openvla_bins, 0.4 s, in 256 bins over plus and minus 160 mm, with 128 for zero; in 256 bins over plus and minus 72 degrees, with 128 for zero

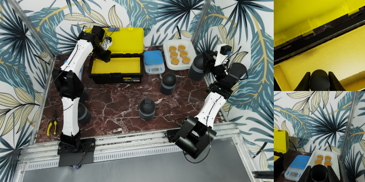R 342 -182 698, -26 -85 46, 96 -26 8, 25. L -196 -204 926, 16 19 97, 92 33 -22, 29. Camera 852, -2 -51 -86

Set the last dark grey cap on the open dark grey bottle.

112 124 96 128 125 123 12 128 128 128 128 128 128 40
